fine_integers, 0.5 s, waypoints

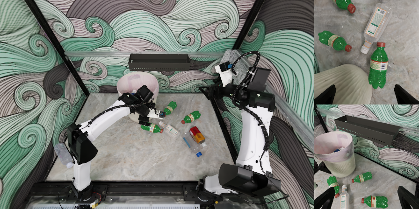R 392 -308 418, 77 53 -35, 57 -82 0, 94. L 366 -31 182, 25 -38 -89, -90 24 -35, 93. Camera -59 -63 801, 65 0 -76, 0 -100 0
39208,-30825,41804,-22270,-6943,-15468,9440,36580,-3087,18226,17827,-24578,7254,9313

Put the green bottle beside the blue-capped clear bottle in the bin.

39227,-30811,41777,-22269,-6922,-15451,9440,36180,-3293,13373,17079,-25128,5629,9399
